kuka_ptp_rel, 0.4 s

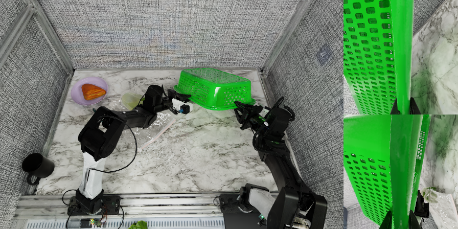R joints -14 63 29 18 -42 96, 346 -275 220, 86 47 -21, -31 14 -94, 17. L joints -33 123 72 40 32 66, 433 -86 158, 40 -90 -16, -51 -8 -85, 11. Camera -106 13 894, 52 -2 -85, -2 -100 2

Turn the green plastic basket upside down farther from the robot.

R: PTP_REL {A1 0.15, A2 0.03, A3 -0.05, A4 0.11, A5 0.14, A6 0.05}
R: GRIP(0.0)
L: PTP_REL {A1 -0.11, A2 -0.09, A3 -0.29, A4 0.31, A5 -0.40, A6 -0.02}
L: GRIP(0.0)
